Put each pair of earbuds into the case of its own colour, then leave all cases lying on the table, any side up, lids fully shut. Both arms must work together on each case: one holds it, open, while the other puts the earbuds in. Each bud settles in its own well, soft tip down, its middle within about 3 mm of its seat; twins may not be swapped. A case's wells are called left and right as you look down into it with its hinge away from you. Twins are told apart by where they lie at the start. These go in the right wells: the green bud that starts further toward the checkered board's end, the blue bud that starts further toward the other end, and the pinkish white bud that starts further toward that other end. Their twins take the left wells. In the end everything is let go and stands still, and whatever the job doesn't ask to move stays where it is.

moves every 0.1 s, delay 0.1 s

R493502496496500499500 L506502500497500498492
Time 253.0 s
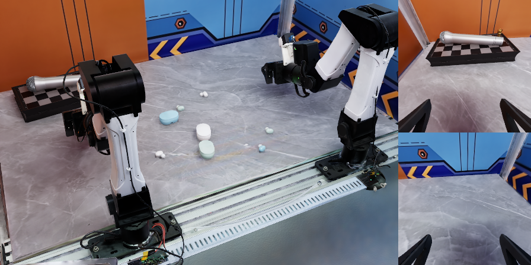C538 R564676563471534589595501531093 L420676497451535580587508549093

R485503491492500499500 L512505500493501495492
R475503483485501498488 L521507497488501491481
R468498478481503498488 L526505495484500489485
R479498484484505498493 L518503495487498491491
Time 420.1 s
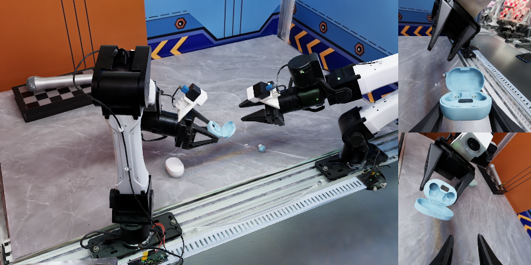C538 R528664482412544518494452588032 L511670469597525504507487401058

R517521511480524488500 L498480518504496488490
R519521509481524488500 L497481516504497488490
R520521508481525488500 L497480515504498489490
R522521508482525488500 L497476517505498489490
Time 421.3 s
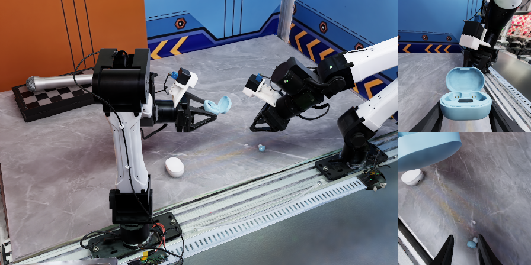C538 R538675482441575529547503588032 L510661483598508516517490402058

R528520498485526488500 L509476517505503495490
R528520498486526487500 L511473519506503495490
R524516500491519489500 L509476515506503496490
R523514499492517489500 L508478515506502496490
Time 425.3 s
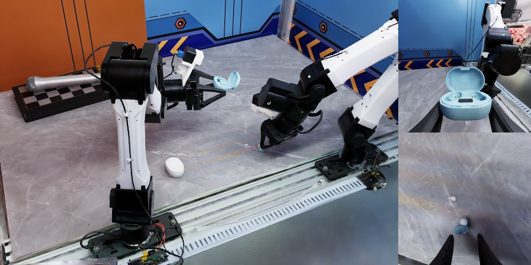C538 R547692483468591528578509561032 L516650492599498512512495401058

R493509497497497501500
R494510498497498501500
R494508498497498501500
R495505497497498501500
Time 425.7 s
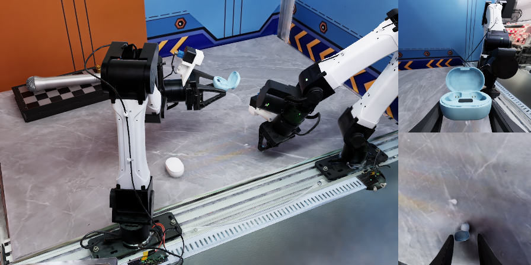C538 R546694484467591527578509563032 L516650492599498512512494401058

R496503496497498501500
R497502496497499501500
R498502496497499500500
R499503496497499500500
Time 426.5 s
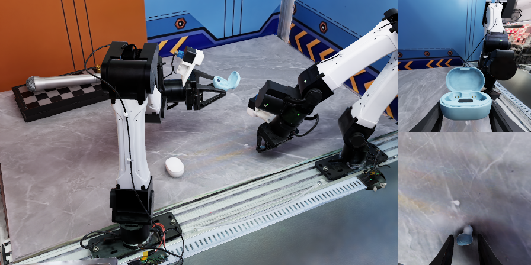C538 R545695483466591525576511564032 L516650492599498512512494401058

hold
hold
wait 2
R500500500500501500495
R500500500500501500495
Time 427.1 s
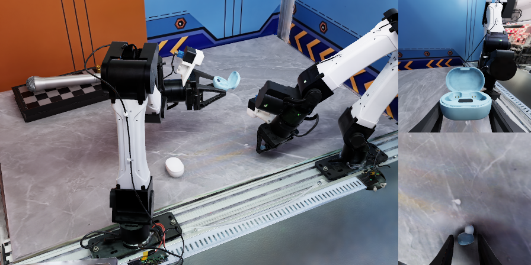C538 R545695483466591524576511564030 L516650492599498512512494401058

R500500500500501500493
R500499500500500500493
R500499501500500500493
R500499500500500500493
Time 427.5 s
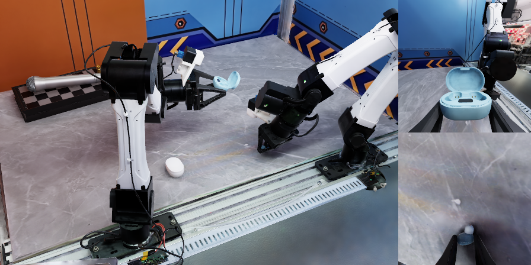C538 R545695483466591524576511564021 L516650492599498512512494401058

R500499500500500500493
R500499500500500500493
R500499500500500500495
R500499500500500500495
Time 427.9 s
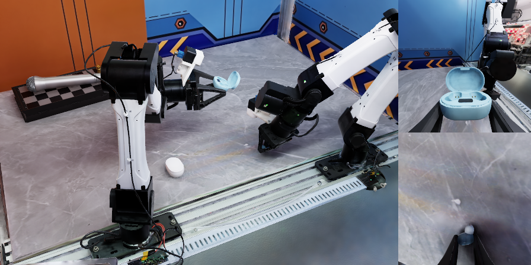C538 R545695483466591524576511564020 L516650492599498512512494401058

R500493499500500500506 L499500501
R500487499501499500500 L497500502
R502480497503494498500 L495500504
R503475496506490497500 L493501505499500501490
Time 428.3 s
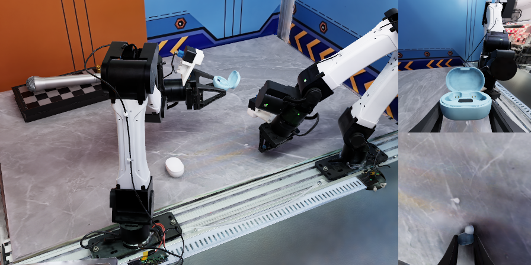C538 R545693483467591524576511564020 L516650492599498512512495401058

R506477496510484494500 L490502507
R511481496513481490500 L488503508498499500490
R513484498515479488500 L488504507
R512483500516478488500 L490505506
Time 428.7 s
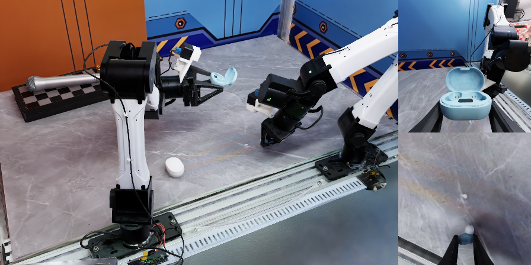C538 R547688480468591526565501576020 L513649495599498514514495401058

R509481501516477489500 L492503505
R507480502516477489500 L493501505501500500490
R505478502516477488500 L497501503
R503478503516477488500 L500503503
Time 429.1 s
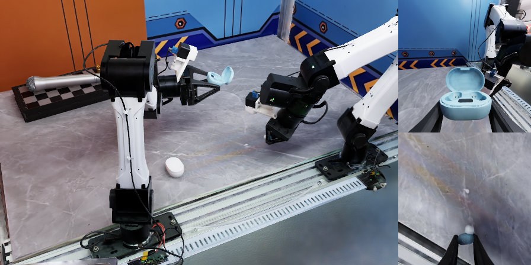C538 R548683479471591531546485587020 L512649497599498514514494401058

R501477503516477487500 L502504503
R500479503516477486500 L504505503
R498479503516476485500 L507507502
R497478503516476485500 L509507502
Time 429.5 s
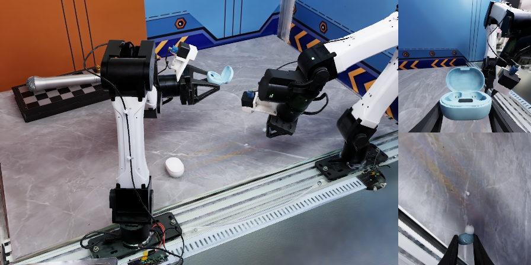C538 R547676479474590536524470592020 L512650497599498514514494401058

R495477503516476485500 L511508503
R494476503516476485500 L511509504
R493475503515477484500 L511511505500499499490
R493475503515477484500 L511512504
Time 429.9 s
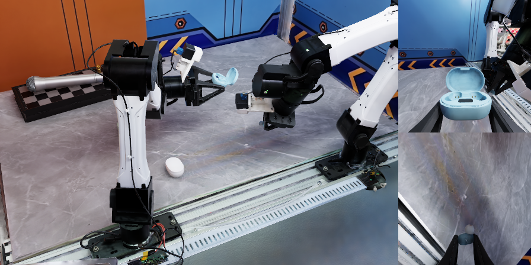C538 R543669479476588541500458591020 L516652498599498513513494401058

R493475503516477484500 L511512504
R494475503516476484500 L510509504
R494475503516476484500 L510509504
R494474504517476484500 L510510504
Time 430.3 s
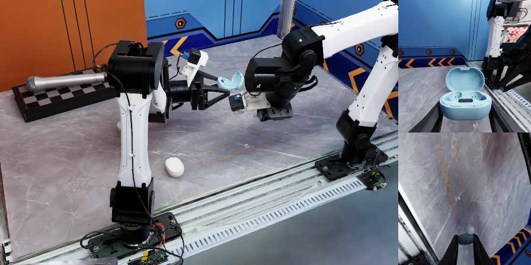C538 R539661479478586546475449582020 L520655498599498513513493401058

R494474504517476484500 L510511503
R494474504517477484500 L509511503
R495475505517477484500 L508509502503499499490
R496475506518477484500 L508508502504499499490
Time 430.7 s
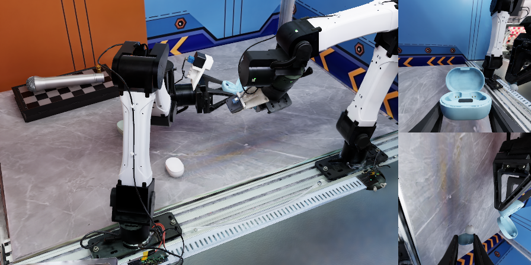C538 R535654479476582552453444568020 L523658499599498513513492401058

R497476507518477483500 L508506500504499499490
R497477507518478483500 L508503498503499499490
R497478508518478482500 L508500496503500499490
R497479508518478482500 L508499495
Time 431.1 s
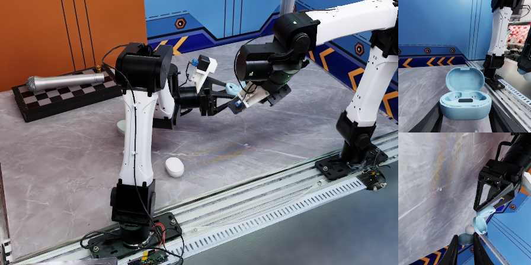C538 R533647480476578558433443548020 L526659498599497513513494401058

R498481510518479481500 L509497492
R497482511518479480500 L509495490502500499490
R497484512518480479500 L509490486
R497485513517481480500 L508486484503500498490
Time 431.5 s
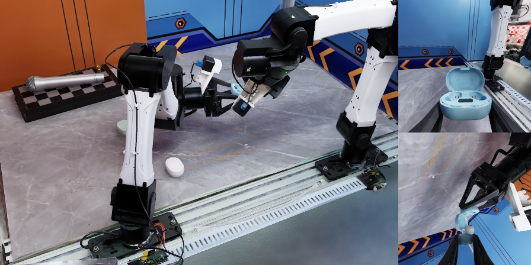C538 R531643482475573564418449526020 L529659497599497512511494401058

R499488510514485484500 L505484487503500498490
R500490510512487486500 L504484488504500498490
R500491510511490487500 L503487489
R499492510510491488500 L503488488
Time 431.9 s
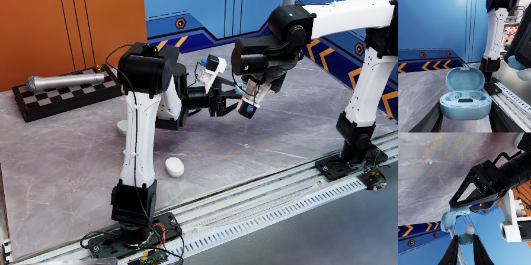C538 R531640484475570567410458510020 L531656494599496511511496401058

R499493509510492489500 L503487488
R500494508508493490500 L502490490501500498490
R502497507508494491500 L501492492
R503500507507495492500 L501494492
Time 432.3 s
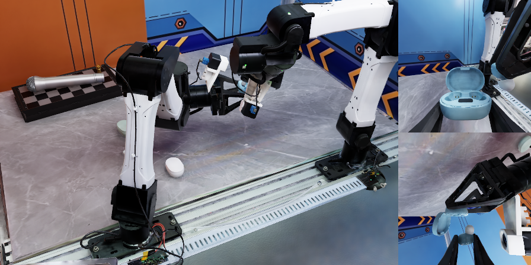C538 R530639485476568569406465502020 L532653492599494510510497401058

R505503507507495492500 L501493491
R505504507506496493500 L501493492
R504503506505498495500 L500492493
R503499505504499497500 L499495495
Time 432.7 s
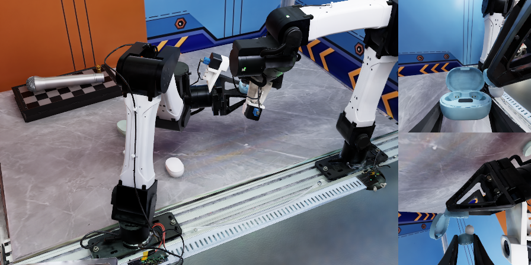C538 R530641486477567570405470497020 L533653491599494510510497401058

R503498505504499498500 L499496495
R503498505504499498500 L499497495
R503498505504499498500 L499496495
R504498504503500498500 L499496496
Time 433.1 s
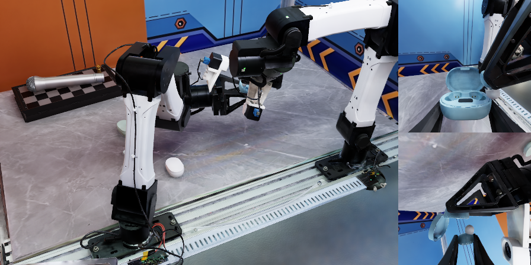C538 R530641486477566571405471496020 L533653490599494511510496401058

R503498503 L499497498
R503499502
R503499501
R503500500
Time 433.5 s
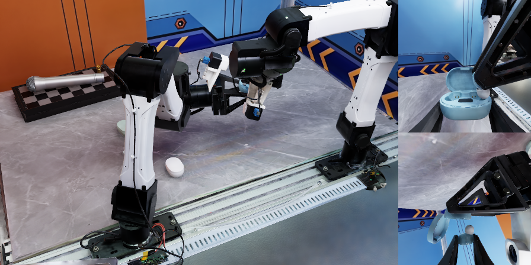C538 R531640487477565572404471496020 L533652490599494511510497401058

hold
hold
hold
hold
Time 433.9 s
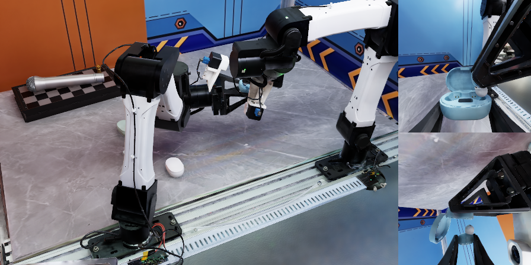C538 R531640487478565573404472496020 L533651489599493511510497401058

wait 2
R502490500499496503500 L503500501501497499490
R504481501499492505500 L506500502501494498490
R507468499499488506500 L511496502502490496490
R508461496499485507500 L514490504503487495490
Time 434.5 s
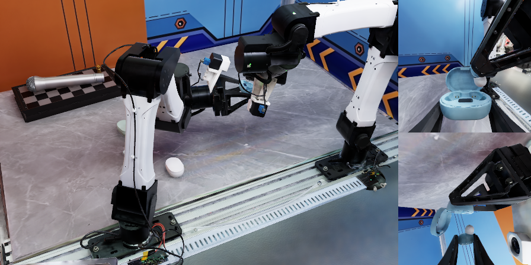C538 R534635488472565571406468491020 L534652489599492514514497401058

R505465494499485505500 L512487505504486495490
R504472493499487503500 L510478505505486493490
R503480491499488501500 L507472504506487493490
R502487490498490499500 L506471503506489493490
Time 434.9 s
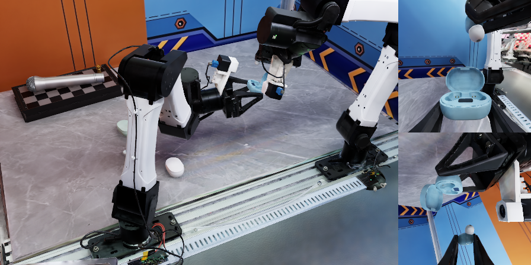C538 R538626488461562568409464481020 L539649489596487525525498403058

R501490490498491499500 L505474502505490494490
R500491491497493500500 L504479503503492495490
R499493492497494501500 L502487503502494496490
R499497493497495501500 L501489503502495497490
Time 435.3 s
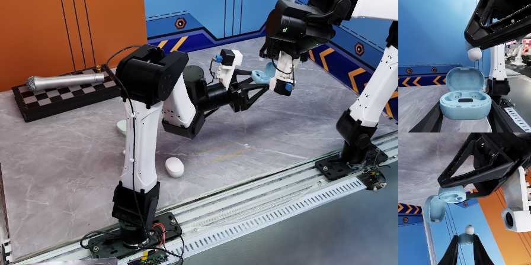C538 R540624487459563566409465476020 L541642489593481531531500405058

R499500493497496501500 L501489501502496498490
R499503493497496501500 L501488499502497498490
R499506493497496500500 L501487498502497497490
R499508493497496499500 L502488499501497498490
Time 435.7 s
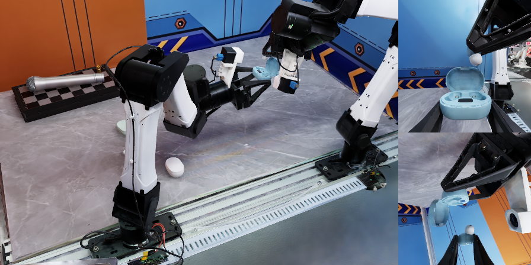C538 R542623487457562565410465475020 L541639488592479533534500406058

R497506492497497500500 L502492500500497498490
R495504492497497501500 L501494500
R494503492497497501500 L500497501
R494503493497498501500
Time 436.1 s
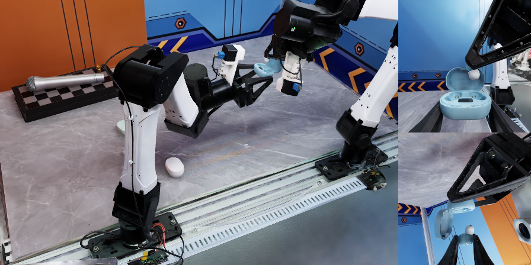C538 R543624487457563565410466474020 L542638488591477535536500407058

R494502493497498501500
R494502493497498501500
R494502494498498501500
R495501496
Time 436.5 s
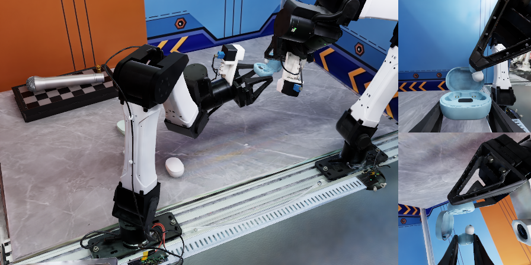C538 R542624486456564563410465473020 L542637488590477536537500407058

R496501498
R498501499
hold
hold
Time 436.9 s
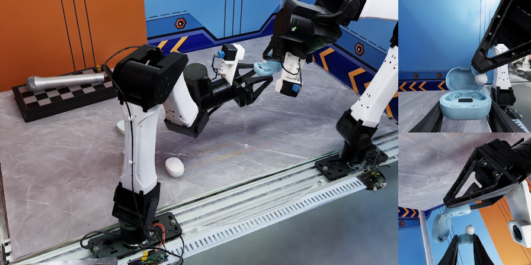C538 R541624485455564563411464473020 L542637488590477536537500407058

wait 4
R501503502499500500500
R503505503498500500500
R504508504496500501500
R506507505495500503500
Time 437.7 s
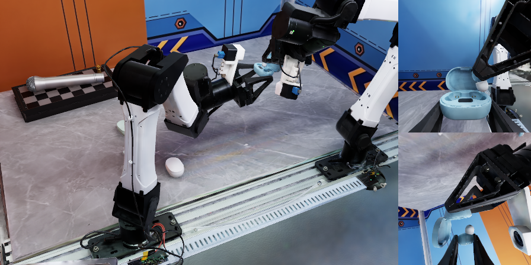C538 R541627485456565562410466472020 L542637488591477536537500407058

R505504505495500504500
R503503503496500503500
R500504501497500503500
R499503501
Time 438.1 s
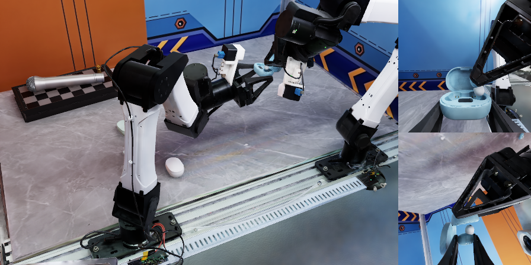C538 R543629486455567559411464473020 L542637488591477536537500407058

R499503500
R499502499499500503500
R499502499
R500500500499500503500
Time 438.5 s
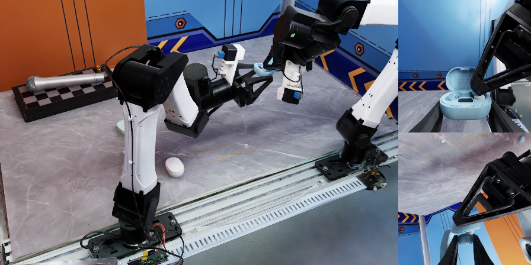C538 R542632486455567559411465472020 L542637488591477536537500407058

R500497500499501503500
R500496500499501503500
R501496501499501503500
R501496501
R501496501
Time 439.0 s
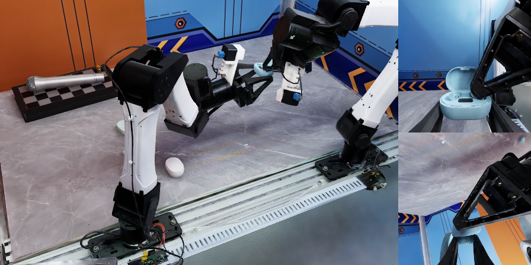C538 R542632486455567559411464472020 L542637488591477536537500407058

R500497500
hold
hold
hold
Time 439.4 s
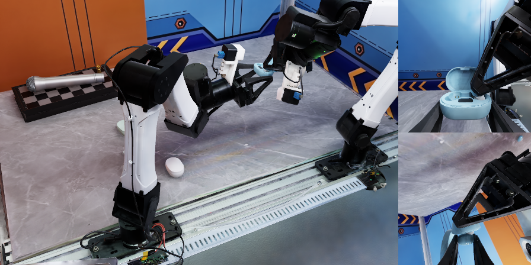C538 R542631486454566559411462473020 L542637488591477536537500407058

R500499500500500500514
R500499500500500500505
hold
R502500502500500498495
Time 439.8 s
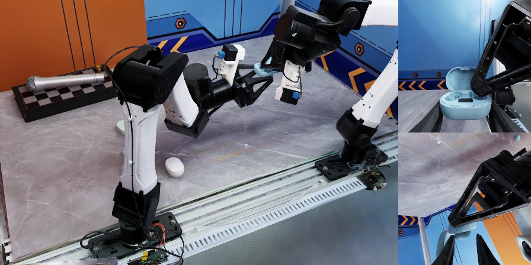C538 R542631486453566559412461473025 L542638488591478536537499407058

R502500501
hold
hold
R503494497
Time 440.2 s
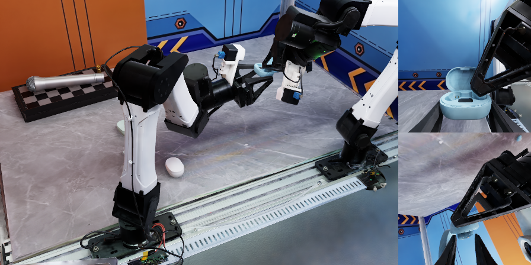C538 R542631486453566559412462473024 L542638488591478536537500407058

R505488494
R502481493496503501500 L499506497500501502490
R498478493493506502500 L499513494500501503490
R487481496487510504500 L498524487498501506490
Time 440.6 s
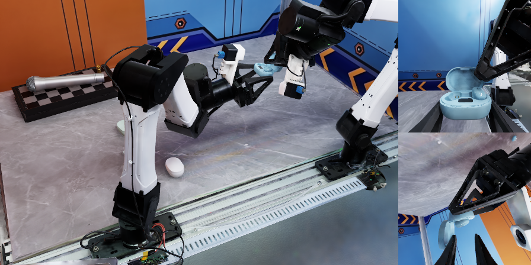C538 R542624484453567557412459476024 L542638488591478536536500407058

R479486497482511505500 L497533482498501508490
R471492500479513506504 L497534479498501508490
R467495499477513506500 L499530477500502508490
R463500498476512507505 L501523475501503507490
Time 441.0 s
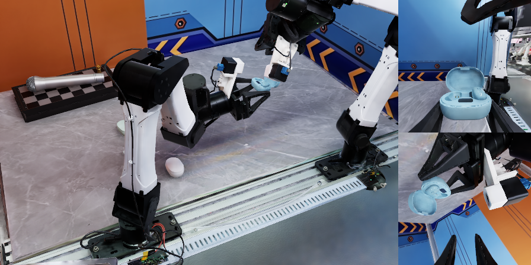C538 R534618485455573551413450495027 L541648482592486536536498407058

R462503498475512507500 L501519474501503506490
R460510498475512507500 L502513473502503505490
R457513497474513508500 L503510472502502504490
R456520496474513508500 L504505474502502503490
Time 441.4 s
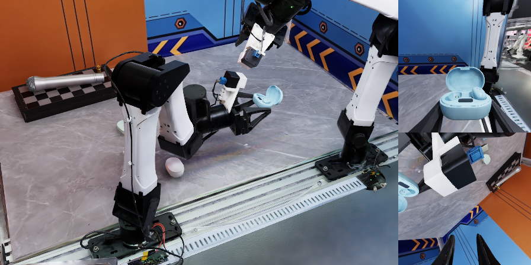C538 R523620486457581540417447518029 L541653473594491532532499405058

R454524496475513508500 L504503476
R464518495481510507500 L502502485
R464519494482510507500 L502502487500500501490
R463521495482511508500 L502501488
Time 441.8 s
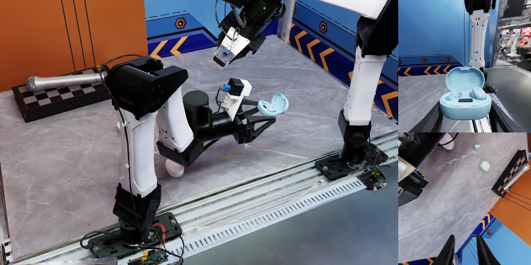C538 R513627486459586530422450538029 L543653466595491529529501404058

R464521497483511507500 L502500487500500501490
R462526497483511506500 L502499486500501500490
R461530496483511506500 L501500487
R461532495483512506500 L501501487499501501490
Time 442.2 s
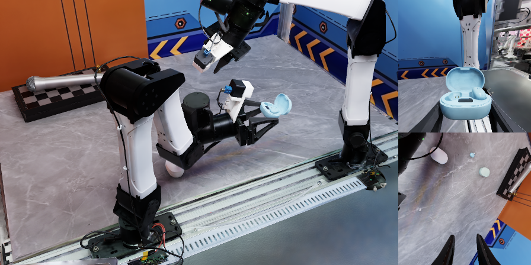C538 R504634486459589522428454553029 L544650462595489528528501404058

R460535495483512506500 L501497487
R461539495483512505500 L501498488499501500490
R460540495483512505500 L501500489498501501490
R469530496487509504500 L500505493498501502490
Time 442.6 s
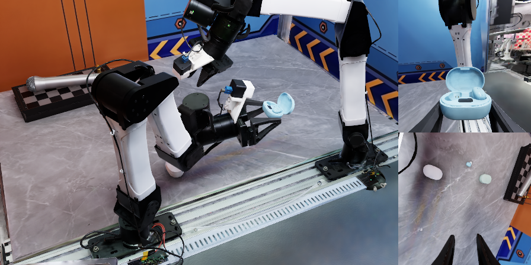C538 R495644486459590514437460566029 L544646457596485525526503403058

R469530496487509505500 L500503493498501502490
R468532495487510505500 L500502492498501501490
R464538495485512505500 L501501489497502501490
R470533497488509503500 L500503492497501502490
